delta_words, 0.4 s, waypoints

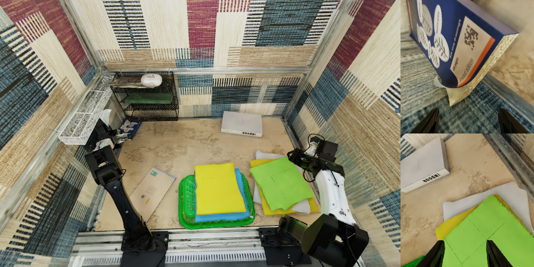R 448 705 428, -2 72 69, 87 35 -35, 50. L -542 849 656, -21 69 69, 20 72 -66, 69. Camera 890, -1 77 63, 100 1 0

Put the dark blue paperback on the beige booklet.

R right 0 tipaway 0 open 1 L left 4 down 28 away 18 tipnear 1 cw 1 tipright 1 open 1
